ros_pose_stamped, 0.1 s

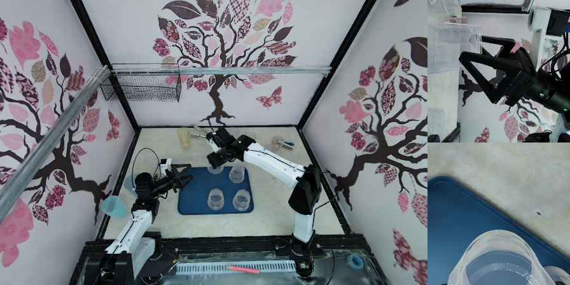R 348 38 191, 41 31 -86, 59 -81 -1, 68. L 251 158 230, 50 -86 -1, 2 0 100, 82. Camera -132 69 878, 64 -2 -76, -3 -100 1
right_pose: {position: {x: 0.3483, y: 0.0379, z: 0.1913}, orientation: {x: -0.917, y: -0.296, z: -0.254, w: 0.088}}
right_gripper: {position: 0.0682}
left_pose: {position: {x: 0.2512, y: 0.1585, z: 0.2299}, orientation: {x: 0.684, y: 0.190, z: 0.179, w: 0.681}}
left_gripper: {position: 0.0817}

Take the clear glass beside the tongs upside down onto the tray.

right_pose: {position: {x: 0.3549, y: 0.0480, z: 0.1606}, orientation: {x: -0.913, y: -0.294, z: -0.268, w: 0.095}}
right_gripper: {position: 0.0272}
left_pose: {position: {x: 0.2513, y: 0.1585, z: 0.2297}, orientation: {x: 0.684, y: 0.189, z: 0.179, w: 0.681}}
left_gripper: {position: 0.0825}
